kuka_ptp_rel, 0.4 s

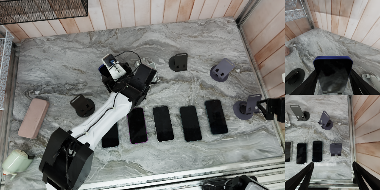R joints -38 73 67 -59 -18 -33, 264 -440 201, 51 2 -86, -2 -100 -3, 93. L joints -39 132 101 -30 -62 -56, 490 88 122, 75 52 -41, 57 -82 -1, 71. Camera 151 2 771, 33 -4 -94, -13 -99 -1

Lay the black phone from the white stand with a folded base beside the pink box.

R: GRIP(93.4)
L: PTP_REL {A1 2.49, A2 -20.54, A3 -20.03, A4 -0.20, A5 14.40, A6 5.32}
L: GRIP(46.1)
